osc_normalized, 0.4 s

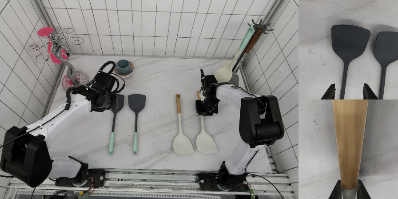R 323 -250 23, 7 3 -100, -2 -100 -3, 17. L 303 206 132, 45 -3 -89, 16 -98 11, 35. Camera -126 30 850, 54 -1 -84, 2 -100 2

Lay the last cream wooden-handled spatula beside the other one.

[0.000, -0.001, 0.001, -0.001, 0.001, 0.000, 1.00, 0.000, 0.000, 0.000, 0.000, 0.000, 0.000, 0.22]
